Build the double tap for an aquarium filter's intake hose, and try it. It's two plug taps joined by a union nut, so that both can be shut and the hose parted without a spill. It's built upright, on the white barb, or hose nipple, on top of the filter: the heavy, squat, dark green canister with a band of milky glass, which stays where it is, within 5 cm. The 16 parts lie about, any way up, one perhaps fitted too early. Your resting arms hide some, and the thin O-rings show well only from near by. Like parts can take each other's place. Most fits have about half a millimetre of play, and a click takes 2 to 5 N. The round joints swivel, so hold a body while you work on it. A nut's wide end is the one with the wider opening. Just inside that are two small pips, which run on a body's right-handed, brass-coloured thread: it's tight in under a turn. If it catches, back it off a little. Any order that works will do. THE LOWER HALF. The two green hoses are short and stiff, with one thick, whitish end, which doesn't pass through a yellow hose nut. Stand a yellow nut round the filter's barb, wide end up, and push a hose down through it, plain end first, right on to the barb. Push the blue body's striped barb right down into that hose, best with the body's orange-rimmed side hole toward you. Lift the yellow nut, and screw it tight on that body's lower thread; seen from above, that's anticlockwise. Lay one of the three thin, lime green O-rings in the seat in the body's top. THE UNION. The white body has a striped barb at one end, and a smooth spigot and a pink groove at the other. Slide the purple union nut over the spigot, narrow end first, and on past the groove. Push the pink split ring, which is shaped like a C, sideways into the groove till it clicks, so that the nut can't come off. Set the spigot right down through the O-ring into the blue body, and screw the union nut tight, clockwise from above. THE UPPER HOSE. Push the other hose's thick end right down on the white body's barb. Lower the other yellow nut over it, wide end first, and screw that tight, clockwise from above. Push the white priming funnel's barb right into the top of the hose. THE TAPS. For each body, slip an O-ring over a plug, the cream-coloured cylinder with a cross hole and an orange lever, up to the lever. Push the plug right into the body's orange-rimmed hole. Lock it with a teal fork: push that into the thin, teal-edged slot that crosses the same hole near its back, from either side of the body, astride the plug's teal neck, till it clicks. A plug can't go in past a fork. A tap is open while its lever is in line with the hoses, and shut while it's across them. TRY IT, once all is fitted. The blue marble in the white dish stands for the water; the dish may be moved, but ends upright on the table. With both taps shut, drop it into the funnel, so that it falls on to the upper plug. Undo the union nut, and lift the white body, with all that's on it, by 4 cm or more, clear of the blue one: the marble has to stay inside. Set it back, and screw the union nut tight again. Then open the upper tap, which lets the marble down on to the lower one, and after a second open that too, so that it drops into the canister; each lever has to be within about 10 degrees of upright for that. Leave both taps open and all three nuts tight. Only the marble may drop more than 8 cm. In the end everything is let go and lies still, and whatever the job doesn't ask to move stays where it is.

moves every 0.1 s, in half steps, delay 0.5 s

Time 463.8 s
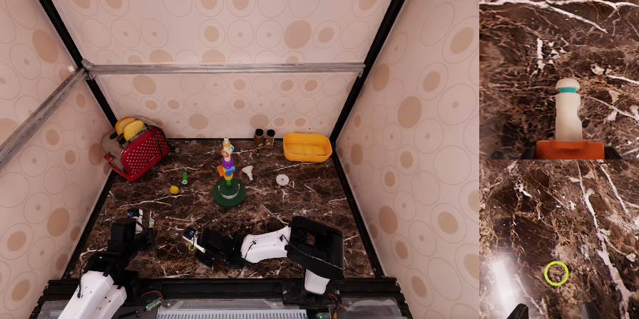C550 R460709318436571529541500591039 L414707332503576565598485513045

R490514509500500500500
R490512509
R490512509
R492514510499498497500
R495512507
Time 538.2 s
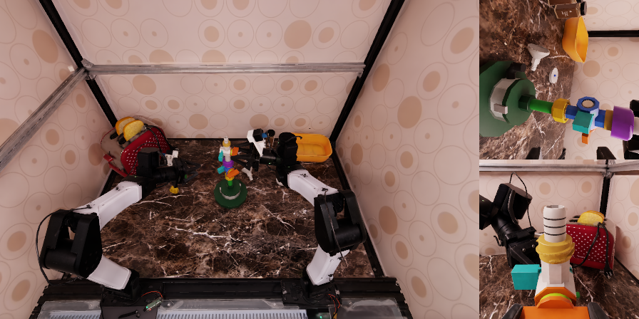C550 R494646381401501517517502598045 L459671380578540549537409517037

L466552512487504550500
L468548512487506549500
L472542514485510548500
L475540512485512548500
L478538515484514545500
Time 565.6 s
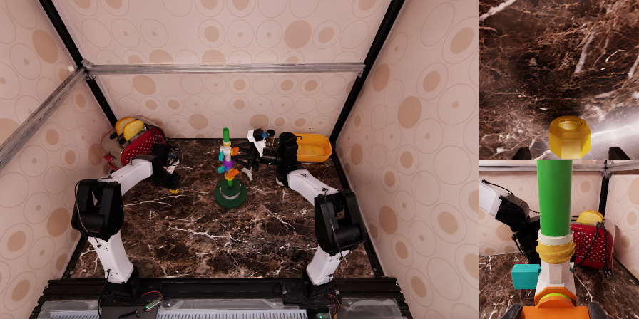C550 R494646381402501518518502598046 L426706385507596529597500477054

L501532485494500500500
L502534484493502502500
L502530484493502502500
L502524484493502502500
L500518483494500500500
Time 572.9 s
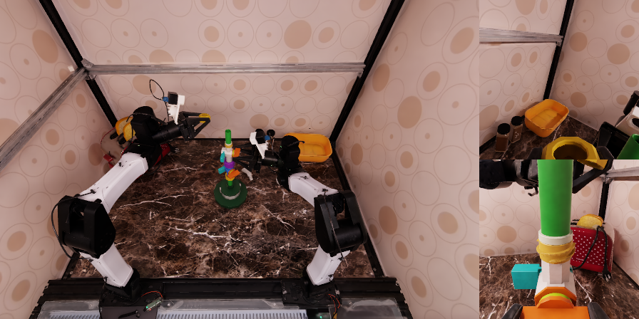C550 R496646380402498517517500598046 L475615394590490542539476411036

L540478459533518490490
L523476466526512492490
L515488476519508494490
L508496484515504495490
L508506488512504496490
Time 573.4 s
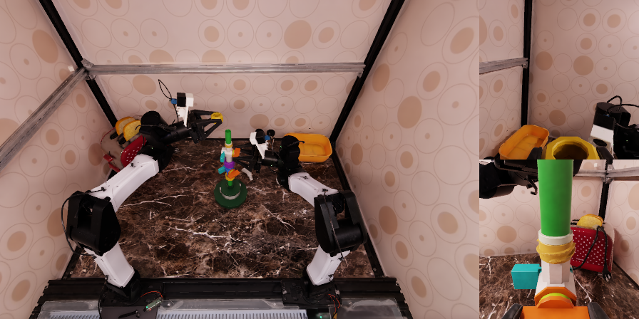C550 R496646380402498517517500598046 L485610386594478525523490403036

L510510491510504497490
L505508493507502498490
L500504494507502498490
L498502493507502498490
L500504494505502498490
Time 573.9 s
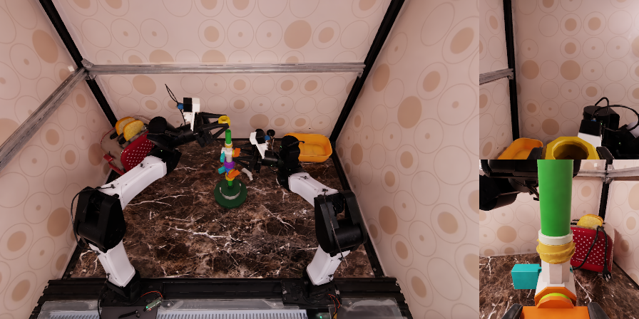C550 R496646380402498517517500598046 L491610382595473516517499401036

L499508496
L499504496
L498496495
L498490493
L498488493505500498490
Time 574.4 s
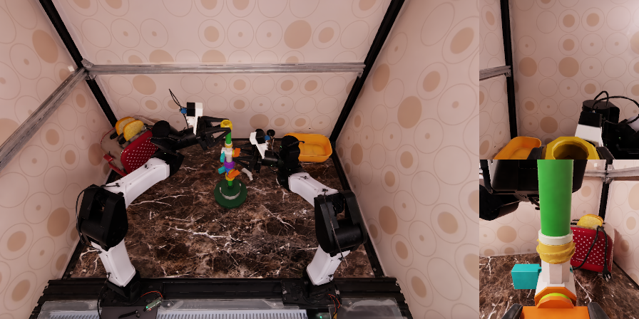C550 R496646380402498517517500598046 L492614382595473515515499401036

L498488493
L498490493
L498490493
L498490493
L498490495
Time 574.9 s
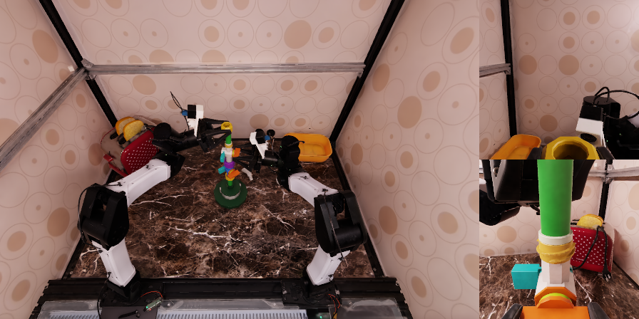C550 R496646380402498517517500598046 L492616382595473515515498401036

L498492495
L497492497
L499494497
L499494497
L499494497
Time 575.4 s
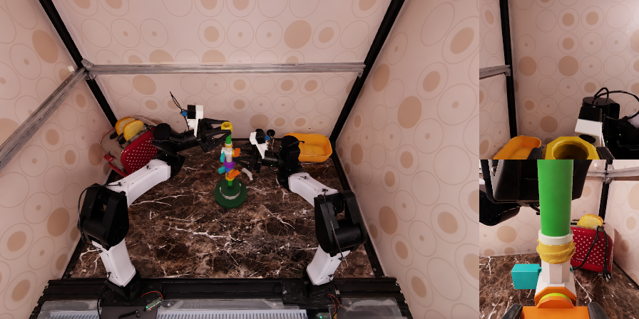C550 R496646380402498517517500598046 L492616382595473515515499401036

L499494497
L499494497
L499494497
L499494497
L499494497
L499494497
L501498496504500499490
L501500496
L503508497
L503514499
L502520501
L501522503
L502524505
L502524505500500500490
L502520507
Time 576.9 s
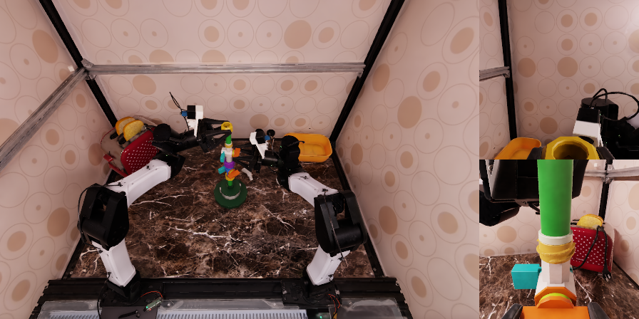C550 R496646380402498517517500598046 L492616381595472514515500401036

L504520508
L503518510
L503520510
L503520510
L505520510
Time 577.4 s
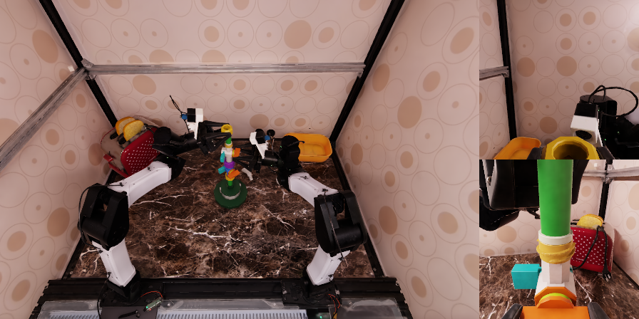C550 R496646380402498517517500598046 L492617380595471514515501401036

L505520510
L505520510
L503518510
L504514508
L501506503
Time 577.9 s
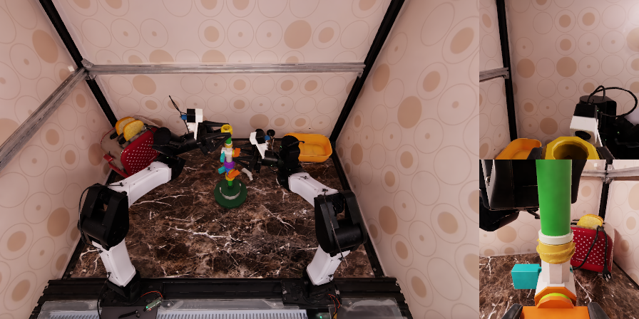C550 R496646380402498517517500598046 L492617380595471514515502401036

hold
hold
hold
L502500501
L504500501
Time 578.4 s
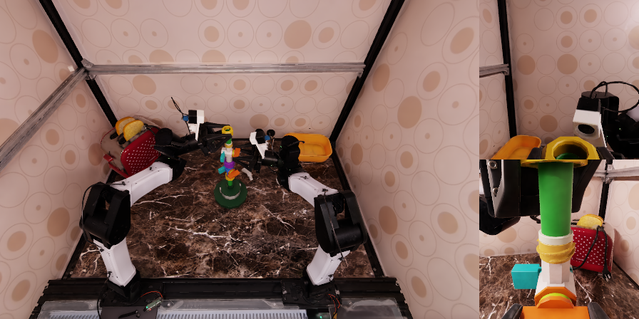C550 R496646380402498517517500598046 L493620381595472514515501401036

L504502501
L502502501
L502504501
L502506501
L502510501
L499510502
L499510502
L501510503
L501512503
L501516504
L501514504
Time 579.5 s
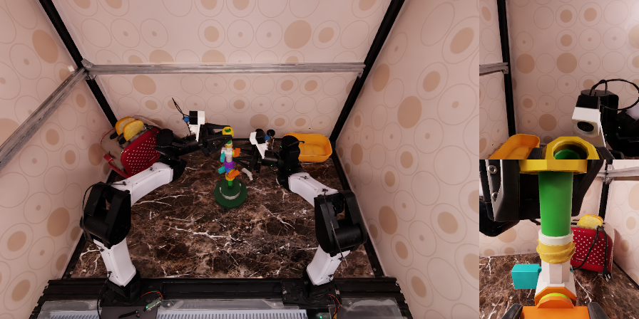C550 R496646380402498517517500598046 L493621381595472514514500401036

L502514505
L502514505
L502514505
L502514505
L502514505
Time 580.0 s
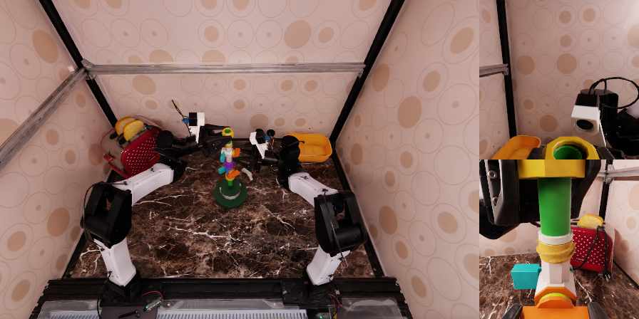C550 R496646380402498517517500598046 L493621381595471514515502401036

L502514505
L502514505
L502514505
L503514503495500502490
L503514503494500504490
L503512503494500504490
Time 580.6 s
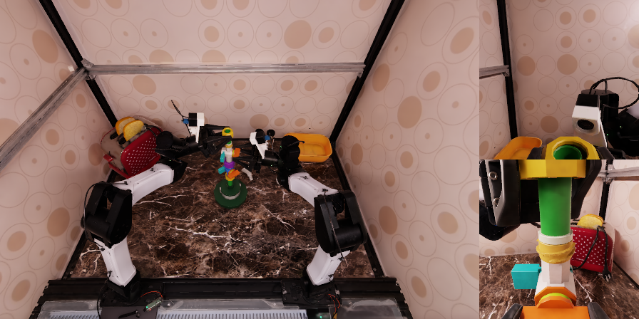C550 R496646380402498517517500598046 L493621381595470514515502401036

L501512504494500504490
L501510503
L501510503495502502490
L501508503495502502490
L501508503495502502490
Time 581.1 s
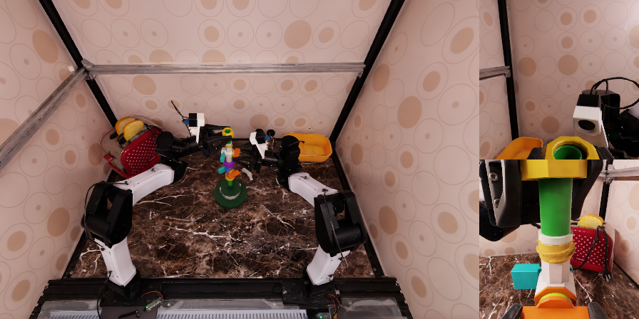C550 R496646380402498517517500598046 L493621381594470514516503401036

L501508503
L501508503
L501508503
L502508501
L502508501
L502508501
L504504501495502502490
L503498503492502504490
L503494503495502502490
L501490504
L500490500
L501492498
L499494496
L499496496503502499490
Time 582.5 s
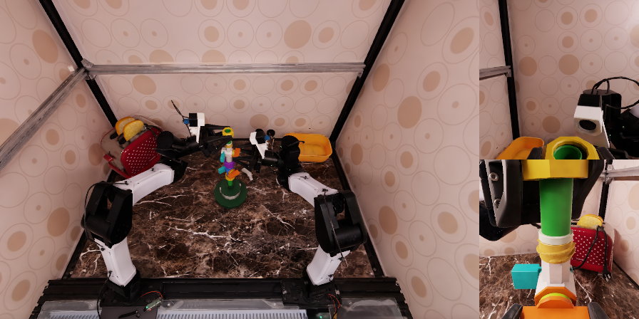C550 R496646380402498518518500598046 L493621381594470515516503401036

L499498497
L499502497
L501506498
L501508496500502500490
L501508496
L501508498
L501508498
L500508500
L500508500
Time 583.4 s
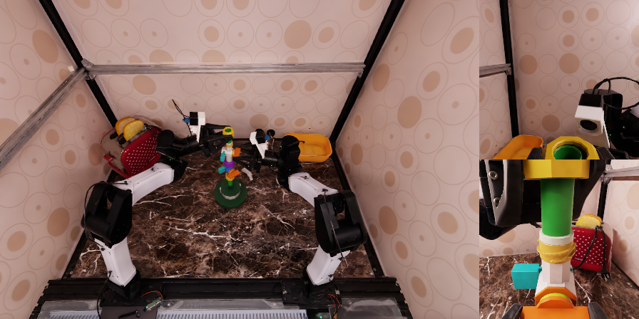C550 R496646380402498518518500598046 L493621382595471515516501401036

L502508501
L502508501
L502508501
L502508501
L502508501
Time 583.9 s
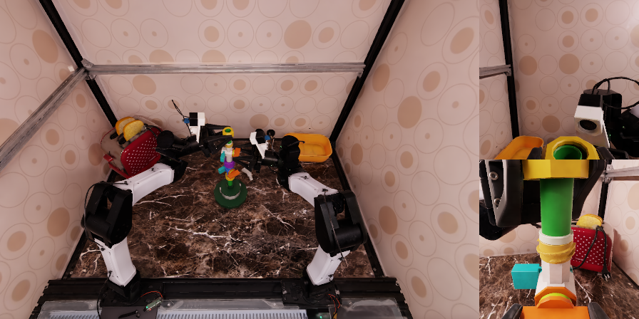C550 R496646380402498518518500598046 L493621382594471515516502401036

L502508501
L502508501
L501508503
L503500503
L504494506494500504490
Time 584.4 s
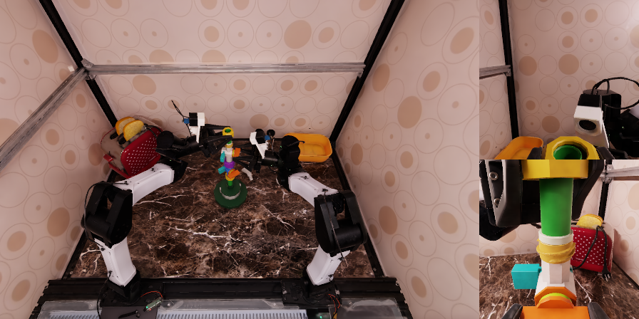C550 R496646380402498518518500598046 L493621381594470515516502401036

L505486504495500502490
L503478503497500501490
L499476502
L498474499
L498476499504500499490
L497476497505500498490
L497480497507498498490
L498482495507498498490
L497486497507498498490
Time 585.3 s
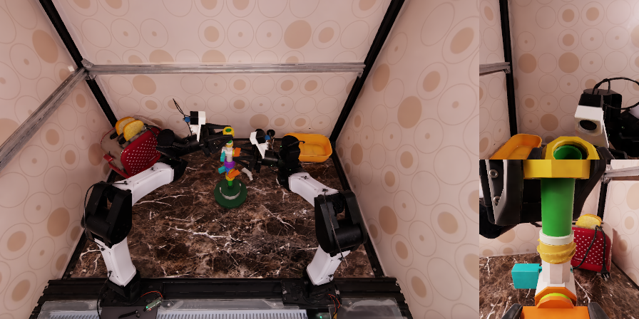C550 R496646380402498518518500598046 L493621382595472515515500401036

L497488497507500498490
L497492497507500498490
L499494496507500498490
L499498496505498498490
L499500497
L500504500
L499508504
L501508504
L500508506
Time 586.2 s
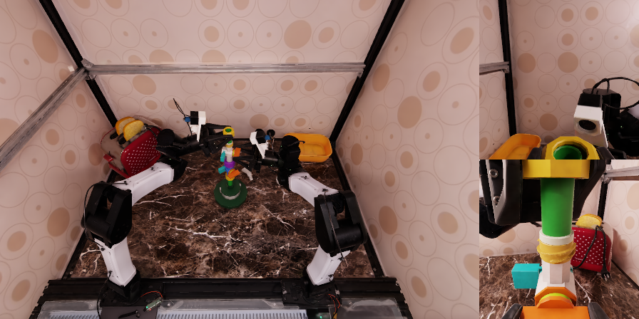C550 R496646380402498518518500598046 L493621382595472514515500401036

L501508504
L500508506
L500508506
L502508507
L502508505
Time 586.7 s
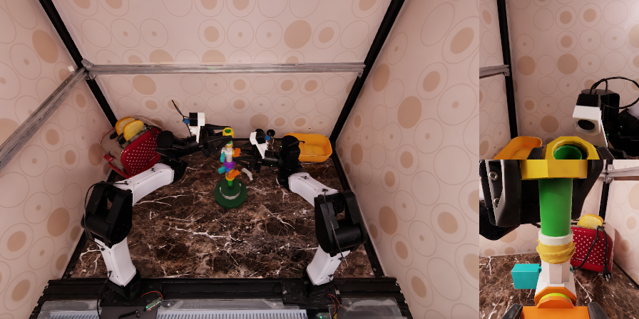C550 R496646380402498517517500598046 L493621381595471514515502401036

L502508505
L500508506
L500508506
L502508507
L502508505
L502508505
L499506502497506501490
L497506497497512501490
L499504496499518502490
L501504492501524504490
L501506492501526504490
L501506492501526504490
L500508494501522504490
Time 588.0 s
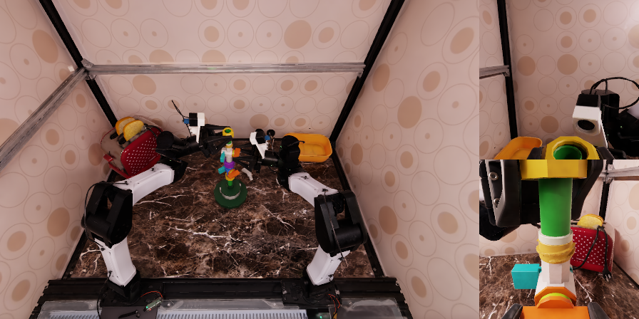C550 R496646380402498517517500598046 L493621381594470514515502401036

L502508494501518504490
L501510496501514504490
L502512501501512504490
L502512501501510504490
L501512498501508504490
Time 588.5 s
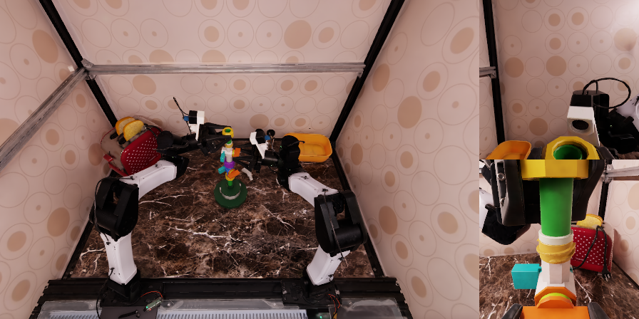C550 R496646380402498518518500598046 L493621381595469504504502400036

L501512498502506507490
L501512498502506507490
L501512498502506507490
L501512498502506507490
L501512498502506507490
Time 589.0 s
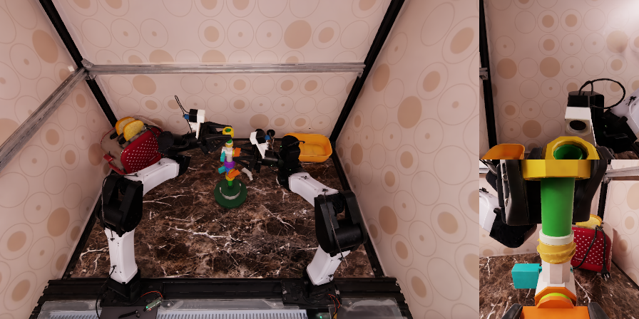C550 R496646380402498518518500598046 L493621382595468499500501400036

L501512498502506507490
L501512498502506507490
L501512498502506507490
L501512498502506507490
L501512498502506507490
L501512498502506507490
L503504499500506506490
L502496501497506508490
L502488501499506508490
L500480500500504506490
L499476497503504503490
L496460494512500496490
R497500497 L489436488521496488490
R495500496 L489428488524494485490
R495500496 L489428488526492486490
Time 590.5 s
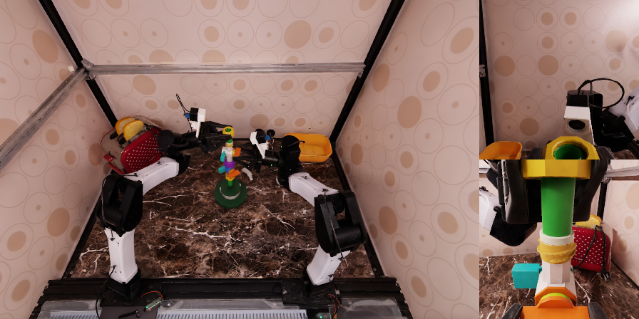C550 R496646380402498518518500598046 L494622382596472498497497400036

R495500496 L489430488529492485490
R495500496 L489432488529492485490
R495500496 L489434490527492484490
R497500497 L489436490527492484490
R497500497 L489440490527492484490
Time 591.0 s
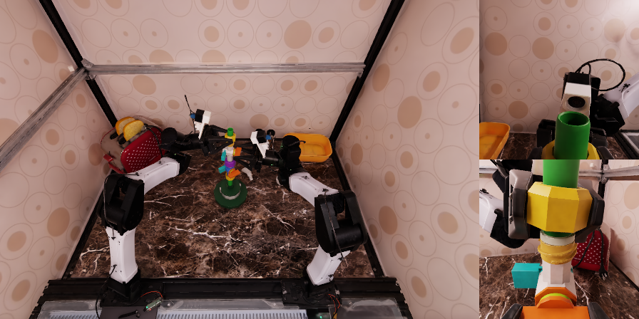C550 R496646381402498519519500598046 L495628383597478495493489401035

R497500497 L489438490527492484490
R497500497 L489438490527492484490
R497500497 L489438490527490484490
R497500497 L489438490527490484490
R497500497 L489438490525490483490
R497500497 L489436490527490484490
L489436490525492483490
L490438492524492485490
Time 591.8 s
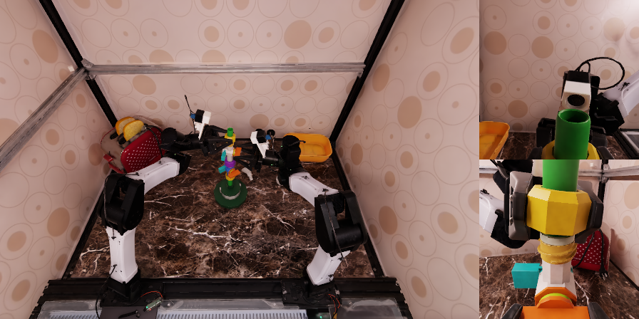C550 R496646381402498519519500598046 L494628383597478495492489401035

L492444493520492486490
L494454494514494490490
L494468494508496494490
L495476496
L498480495
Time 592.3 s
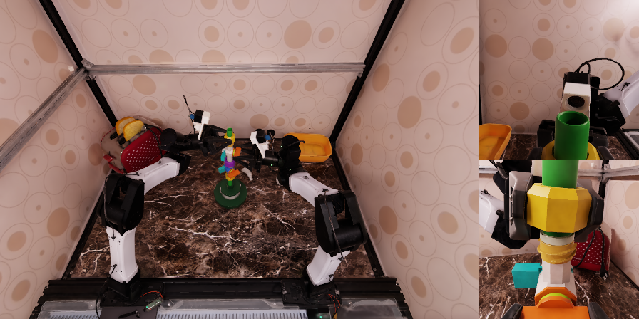C550 R496646381402498519519500598046 L494626382597476495493493400036

L498486495
R503500503 L499498496
R504500506 L501508496
R504500506 L503510497
R504500506 L501510496
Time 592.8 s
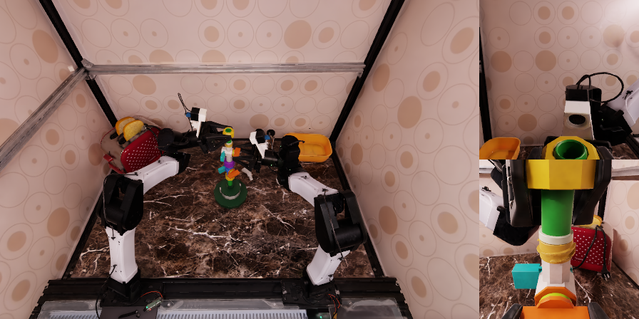C550 R496646380402498518518500598046 L493622382596472496496500400036

R504500506 L501510496
R504500506 L501510496
R504500506 L501508496
R504500506 L501508496
R502500505 L501506496
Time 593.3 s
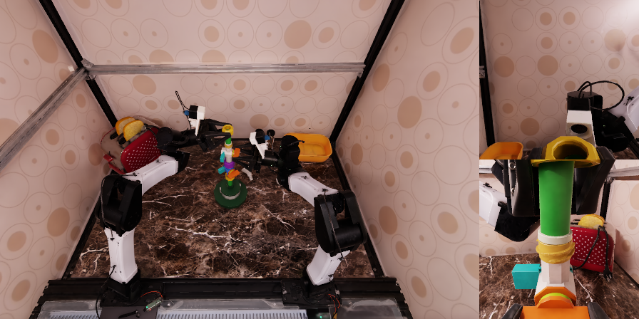C550 R495646380401498517517500599046 L493619382596471497497501400036

R502500505 L501504498
R502500505
R502500505
R503500503 L499504497
R503500503 L500504494
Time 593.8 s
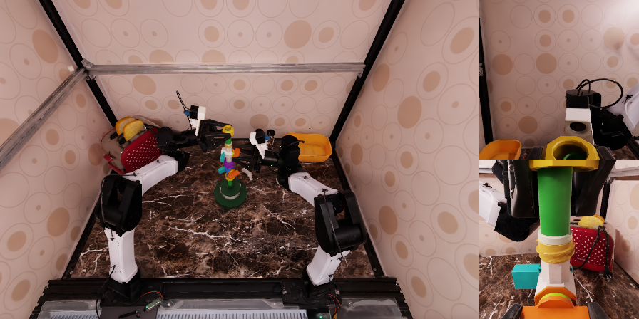C550 R495646380401498517517500599046 L493620382596472497496500400036

L500504494
L499500491
L500500494
L499500496
L499498496
L499496496
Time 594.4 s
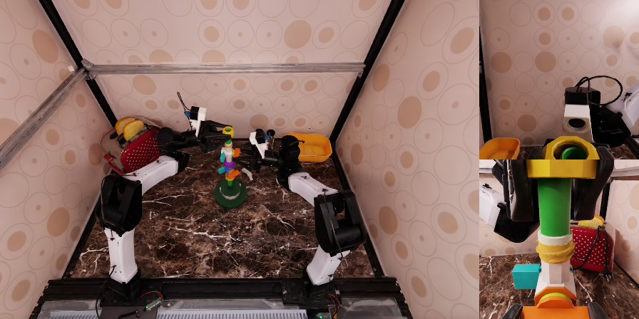C550 R495646380401498517517500599046 L493621382596473496496499400036

L499496496
L499496496
L499496496
L501496498
hold
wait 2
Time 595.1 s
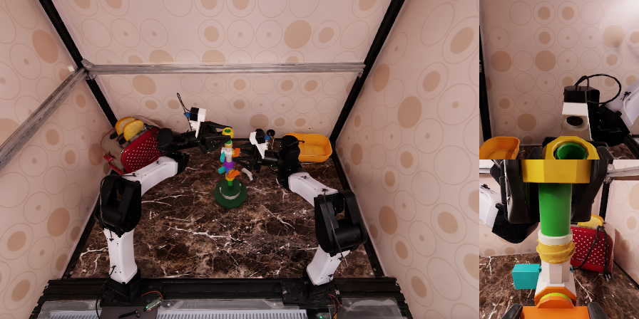C550 R495646380402498517517500599046 L493622381596473497496499400036

hold
L502500501
L502502501503500499490
L500504500
L501508503
L501514504
L502520505
L502524507
L503526510493500502490
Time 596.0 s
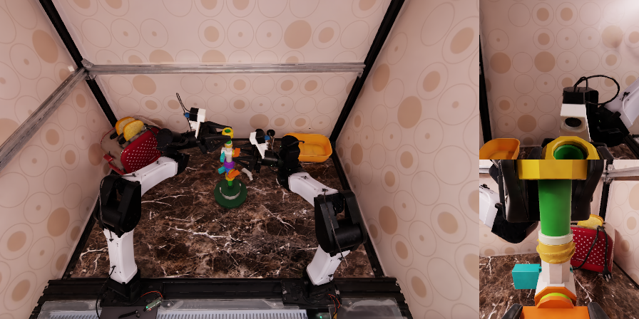C550 R496646380402498517517500599046 L493621381596473496496501400036

L503524510493500502490
L503524510493500502490
L503522510493500502490
L503522510493500502490
L502522511493500502490
